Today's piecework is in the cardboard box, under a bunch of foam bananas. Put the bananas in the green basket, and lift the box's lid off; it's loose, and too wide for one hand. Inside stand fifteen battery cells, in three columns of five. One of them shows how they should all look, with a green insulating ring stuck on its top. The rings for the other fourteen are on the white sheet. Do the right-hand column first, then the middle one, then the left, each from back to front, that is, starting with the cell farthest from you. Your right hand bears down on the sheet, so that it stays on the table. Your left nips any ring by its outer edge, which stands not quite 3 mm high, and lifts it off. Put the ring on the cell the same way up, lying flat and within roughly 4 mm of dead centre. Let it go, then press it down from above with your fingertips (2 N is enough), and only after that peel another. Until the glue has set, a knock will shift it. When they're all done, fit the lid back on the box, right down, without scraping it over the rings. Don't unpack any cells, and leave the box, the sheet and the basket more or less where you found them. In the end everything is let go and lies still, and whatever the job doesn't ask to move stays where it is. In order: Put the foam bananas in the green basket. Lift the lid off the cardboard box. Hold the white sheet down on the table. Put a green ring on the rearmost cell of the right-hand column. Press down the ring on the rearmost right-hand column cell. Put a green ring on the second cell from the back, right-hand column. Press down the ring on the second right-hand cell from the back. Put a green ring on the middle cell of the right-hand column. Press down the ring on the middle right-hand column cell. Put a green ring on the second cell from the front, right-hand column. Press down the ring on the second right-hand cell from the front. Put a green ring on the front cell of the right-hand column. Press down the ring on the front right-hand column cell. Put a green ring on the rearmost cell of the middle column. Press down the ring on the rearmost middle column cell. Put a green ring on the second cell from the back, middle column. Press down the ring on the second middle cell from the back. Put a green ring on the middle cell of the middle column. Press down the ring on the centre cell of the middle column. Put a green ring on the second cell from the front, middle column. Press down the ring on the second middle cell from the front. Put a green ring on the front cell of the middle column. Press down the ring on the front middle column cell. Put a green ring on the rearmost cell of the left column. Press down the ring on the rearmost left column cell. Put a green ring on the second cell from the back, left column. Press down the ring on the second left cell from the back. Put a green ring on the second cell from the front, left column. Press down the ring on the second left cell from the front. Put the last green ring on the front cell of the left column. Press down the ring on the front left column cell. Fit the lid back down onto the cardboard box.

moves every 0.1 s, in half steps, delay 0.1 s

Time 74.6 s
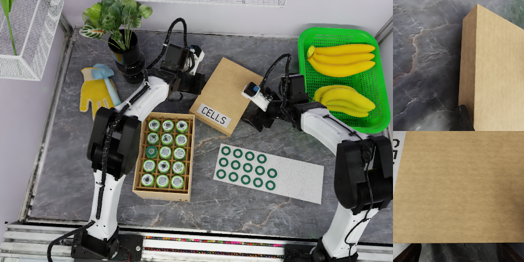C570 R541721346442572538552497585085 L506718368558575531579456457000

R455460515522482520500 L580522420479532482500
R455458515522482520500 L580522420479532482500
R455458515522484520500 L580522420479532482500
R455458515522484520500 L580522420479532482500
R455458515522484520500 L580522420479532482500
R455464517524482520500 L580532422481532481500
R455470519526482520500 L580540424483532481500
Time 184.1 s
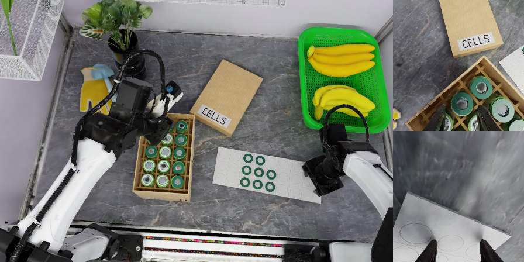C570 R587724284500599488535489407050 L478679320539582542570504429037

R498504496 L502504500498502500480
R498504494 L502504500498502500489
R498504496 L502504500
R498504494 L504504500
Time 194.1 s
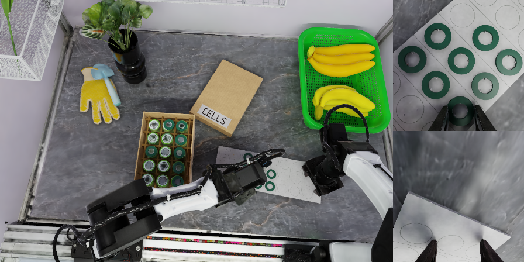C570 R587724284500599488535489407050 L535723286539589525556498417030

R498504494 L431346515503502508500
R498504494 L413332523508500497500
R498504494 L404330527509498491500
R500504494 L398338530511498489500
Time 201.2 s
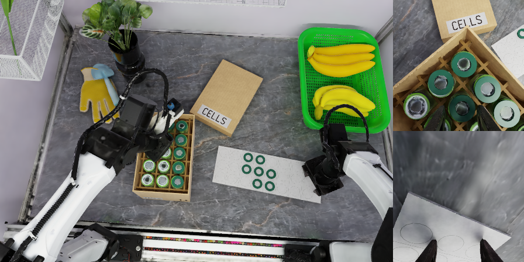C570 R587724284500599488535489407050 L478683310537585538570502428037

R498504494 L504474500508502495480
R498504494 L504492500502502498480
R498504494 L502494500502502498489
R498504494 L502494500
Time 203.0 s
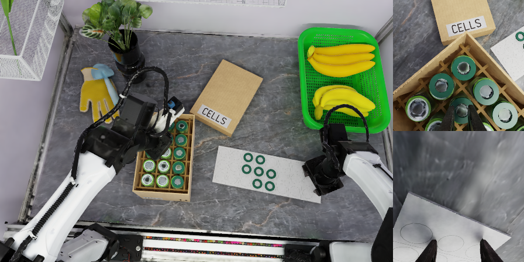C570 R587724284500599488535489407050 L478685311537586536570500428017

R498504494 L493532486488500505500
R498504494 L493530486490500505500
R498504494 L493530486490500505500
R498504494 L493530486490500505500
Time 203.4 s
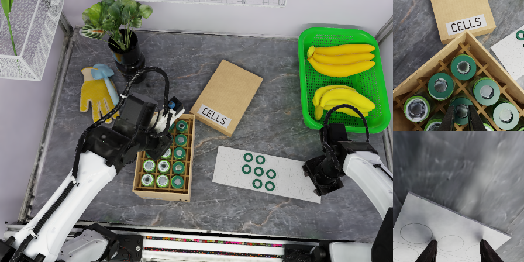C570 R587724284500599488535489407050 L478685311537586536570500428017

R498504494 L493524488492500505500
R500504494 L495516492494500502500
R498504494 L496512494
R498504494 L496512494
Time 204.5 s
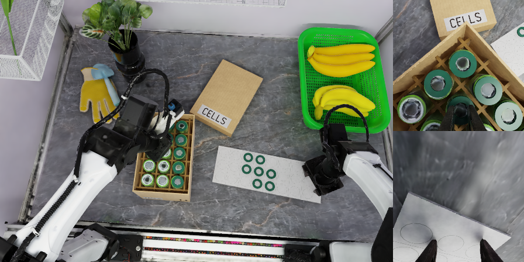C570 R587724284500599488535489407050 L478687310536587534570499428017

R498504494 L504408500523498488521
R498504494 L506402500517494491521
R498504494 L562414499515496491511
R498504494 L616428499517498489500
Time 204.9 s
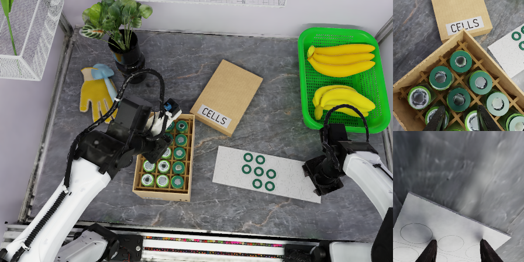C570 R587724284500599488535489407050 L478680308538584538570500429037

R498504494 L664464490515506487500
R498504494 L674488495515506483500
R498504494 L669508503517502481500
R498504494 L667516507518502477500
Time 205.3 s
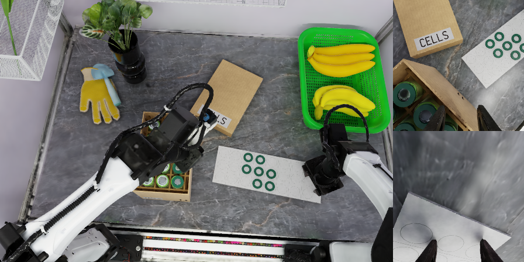C570 R587724284500599488535489407050 L501684301541586532563499422037

R498504494 L657534508518502475500
R498504494 L649552505516504477500
R498504494 L633560502512502479500
R498504494 L624558499511504481500
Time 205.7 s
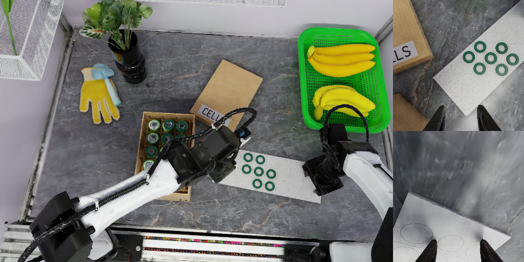C570 R587724284500599488535489407050 L523701297543586528557498418037

R498504494 L608546502511502483500
R498504494 L594540503509502485500
R498504494 L571532507509500489500
R497504492 L555524512508500493500
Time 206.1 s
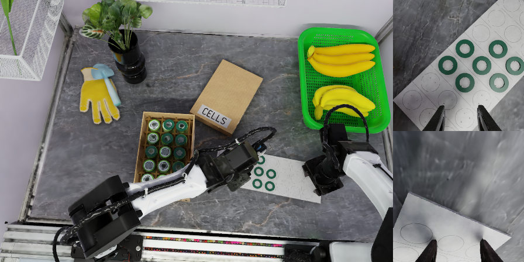C570 R587724284500599488535489407050 L532717293542588524554497416037

R498504494 L545506517507498491500
R498504494 L543494517509498491500
R498504494 L544476519511498487500
R498504494 L546464521511498485500
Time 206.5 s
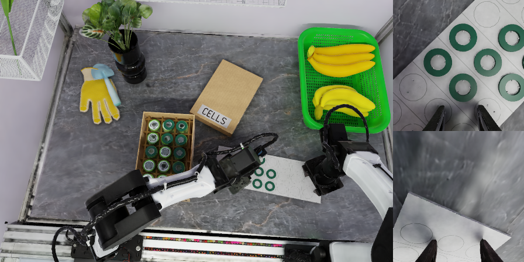C570 R587724284500599488535489407050 L533724293538590523554498416037

R498504494 L542464519511498485500
R498504494 L541464517511498487500
R498504494 L539464517511498487500
R498504494 L539464517511498487500
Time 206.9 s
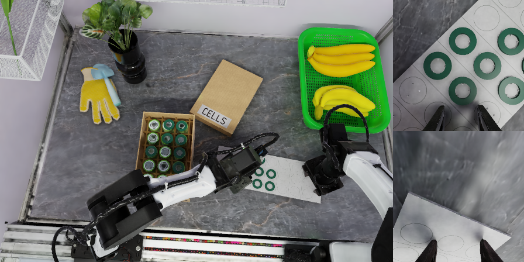C570 R587724284500599488535489407050 L533724293539589523554498416037

R498504494 L533468514509498487500
R498504494 L523476508507498491500
R498504494 L510488505504498496500
R498504494 L504492502
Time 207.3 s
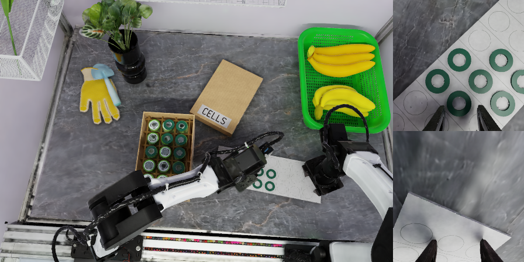C570 R587724284500599488535489407050 L538720295543586527555499416037

R498504494 L502496502
R498504494
R498504494
R498504494
R498504494 L498506500
R498504494 L498514500498500502500
R498504494 L496520500496500504500
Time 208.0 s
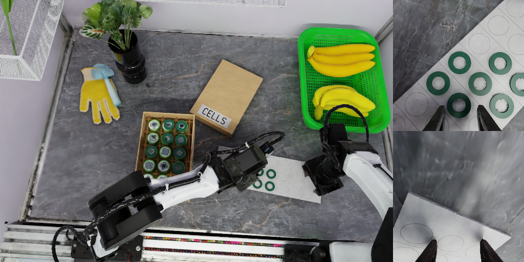C570 R587724284500599488535489407050 L538720295543586528555499417037

R498504494 L492528501496500506500
R498504494 L494526500496500506500
R498504494 L494522500496500504500
R498504494 L494518502
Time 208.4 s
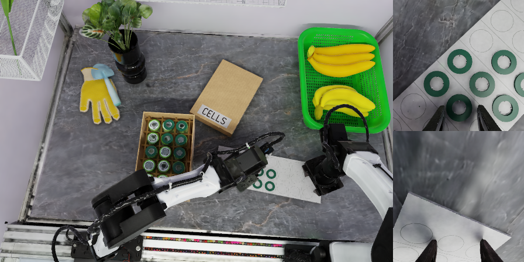C570 R587724284500599488535489407050 L538722295542587527555499417037

R498504494 L494520500496500504500
R498504494 L494518500
R498504494 L494516500
R498504494 L494510500
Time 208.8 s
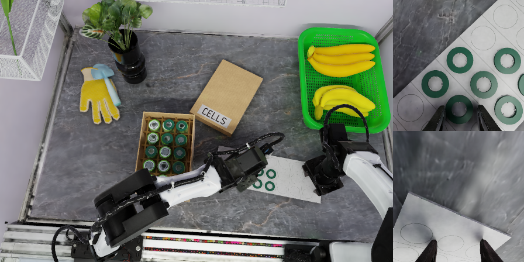C570 R587724284500599488535489407050 L538724295541587526555499417037

R498504494 L494508502
R498504494 L494508500
R498504494 L496506498
R498504494 L496508498
R498504494 L496508498
R498504494 L496506498
R498504494 L494506498
R498504494 L496506498
R498504494 L494506498
R498504494 L496506498
R498504494 L494506498
R498504494 L496506498
R498504494 L496506498
R497504492 L496506498
R498504494 L496506498
R498504494 L496506498
R497504492 L496506498
R497504492 L496504498500500502488
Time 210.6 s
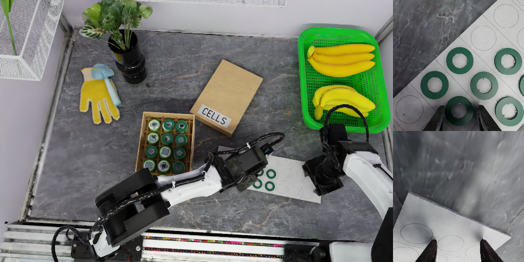C570 R587724284500599488535489407050 L538724295541587526555499417037

R498504494 L496506498500500502488
R498504494 L498506494500502502493
R498504494 L496506496
R498504494 L496506496
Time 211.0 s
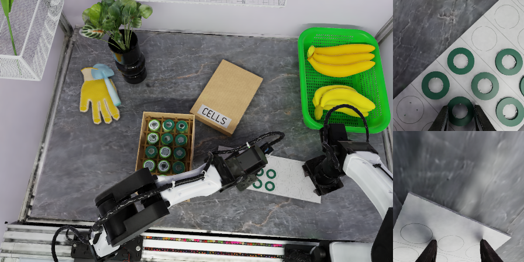C570 R587724284500599488535489407050 L538724296541587526555499417029

R498504494 L496506496
R498504494 L502488506504498498506
R498504494 L509472515506498494500
R497504492 L510456521507496489500
R498504494 L510440525509496487500
R498504494 L495428512504498500500
R498504494 L478416504499500512500
R498504494 L452376506501500512500
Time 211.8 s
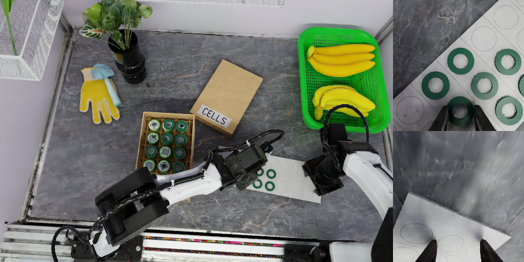C570 R587724284500599488535489407050 L537723296540589523555497417029

R498504494 L434344505504498506500
R497504492 L410324505510496495500
R497504492 L398318506515494489500
R498504494 L388330503517494487500
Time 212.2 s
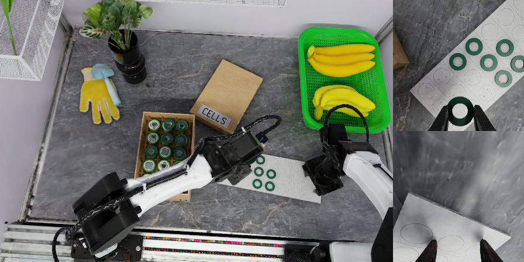C570 R587724284500599488535489407050 L527705297535591523558499418029

R497504492 L377352497515494489500
R497504492 L369382494513496491500
R498504494 L365402492515496491500
R497504492 L367434492515496489500
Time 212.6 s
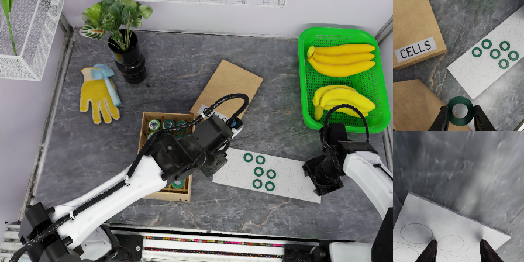C570 R587724284500599488535489407050 L509683299539587532563500422029

R498504494 L375456491517498489500
R497504492 L391478492515498489500
R497504492 L405490493513498491500
R498504494 L431504495508500495500
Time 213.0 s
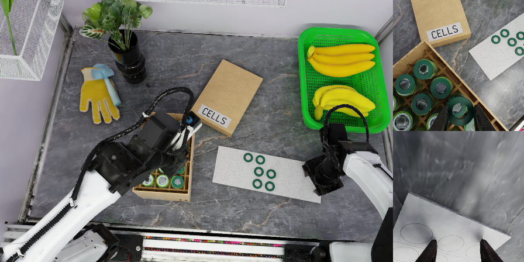C570 R587724284500599488535489407050 L487679300539584538568501427029

R497504492 L452512496504502498500
R498504494 L474514498502504500500
R498504494 L484514499502504500500
R498504494 L496500498506504498500
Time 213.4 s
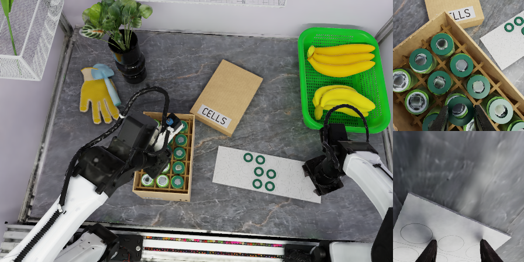C570 R587724284500599488535489407050 L477684299536586535570500429029

R498504494 L500492500508504495500
R497504492 L504488502510504495500
R497504492 L504486502510502495500
R498504494 L504486502510502495500
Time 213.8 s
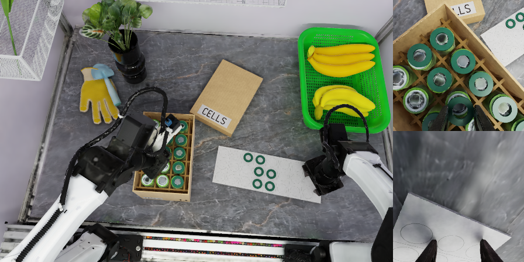C570 R587724284500599488535489407050 L477685299536587535570499428029

R498504494 L504486502510502495500
R498504494 L504484504510502495500
R497504492 L504482504510502495500
R498504494 L504486506508502495500
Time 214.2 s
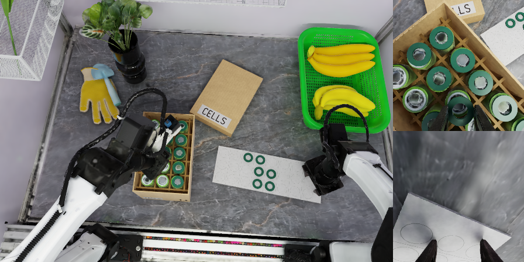C570 R587724284500599488535489407050 L477684299537586536570500428029

R497504492 L504492504
R497504492
R497504492
R497504492
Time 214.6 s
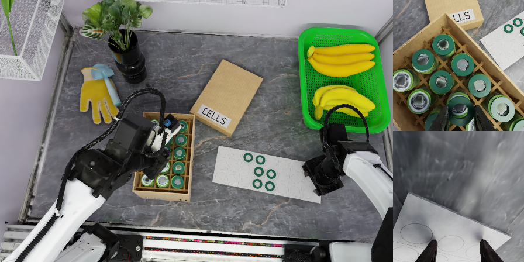C570 R587724284500599488535489407050 L477683300539584538569501428029

R497504492
R498504494 L500510500496500502500
R498504494 L498516500494500504500
R498504494 L498518500494500504500
R498504494 L498522500492498505500
R497504492 L498524500492498505500
R497504492 L498522502492498505500
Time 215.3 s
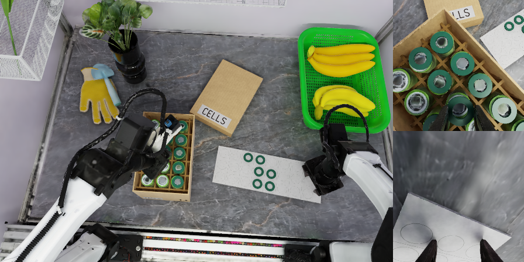C570 R587724284500599488535489407050 L477685299538585536569500428029

R497504492 L500518502492498505500
R497504492 L500516502494498504500
R497504492 L498516502494498504500
R498504494 L496516500494498504500
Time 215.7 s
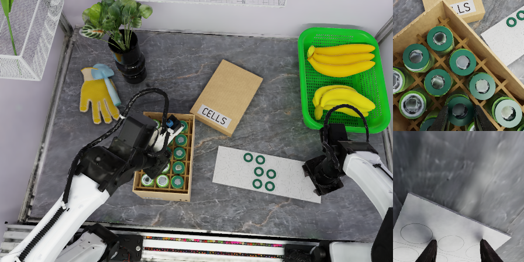C570 R587724284500599488535489407050 L477687299537587534569499428029

R497504492 L496514500494498504500
R497504492 L498512500
R497504492 L498510500
R497504492 L496508500
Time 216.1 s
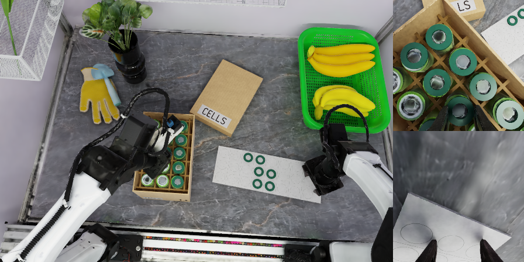C570 R587724284500599488535489407050 L477687299536587533569499428029

R497504492 L496508500
R497504492 L498508500
R497504492 L498506500
R497504492 L496506500
R497504492 L496506498
R497504492 L496506498
R497504492 L500496500500500500500
R497504492 L504486500502500496500
R497504492 L502486500502500496514
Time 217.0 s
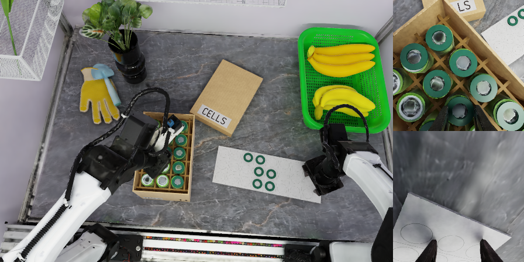C570 R587724284500599488535489407050 L477687300536587533569499428029

R497504492 L502486500502500496507
R498504494 L502488500
R497504492 L502488500
R497504492 L502488500
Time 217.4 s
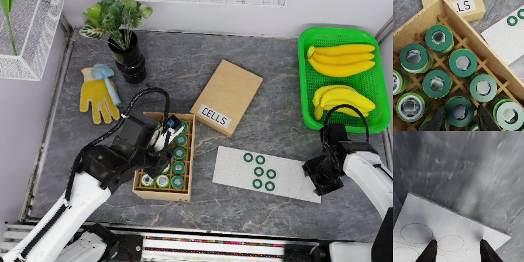C570 R587724284500599488535489407050 L478687300536587533569499428037

R498504494 L502488500
R497504492 L502488502
R498504494 L500456502514500493500
R498504494 L500424502523500486500
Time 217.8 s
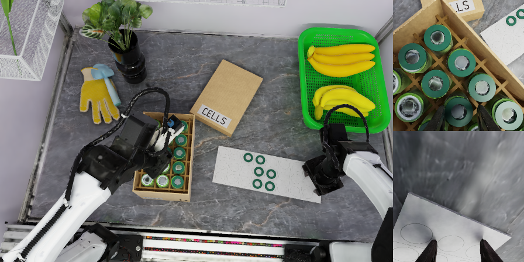C570 R587724284500599488535489407050 L478687299537587533569498427037

R497504492 L500430502523498488500
R497504492 L498454502515498493500
R497504492 L498488502504498498480
R497504492 L498504504500498502480
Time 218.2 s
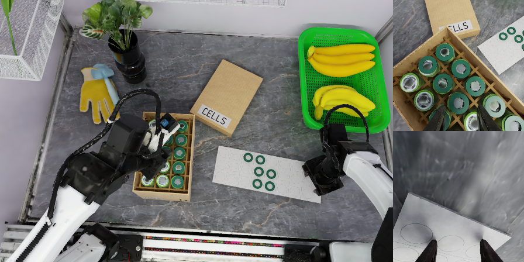C570 R587724284500599488535489407050 L478677299542581542569502427032

R497504492 L500504504500498502489
R497504492 L500504504
R498504494 L500504504
R497504492 L500502504
